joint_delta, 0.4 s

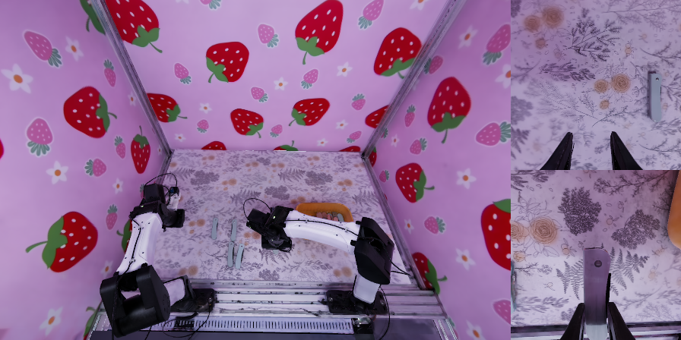R joints 62 105 79 -66 10 60, 185 -19 94, 17 -4 -98, 2 -100 5, 20. L joints 18 71 51 -50 7 17, 261 368 126, 36 -1 -93, -1 -100 1, 34. Camera -104 52 895, 63 1 -78, 1 -100 0

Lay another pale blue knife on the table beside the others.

R558601591479511574480
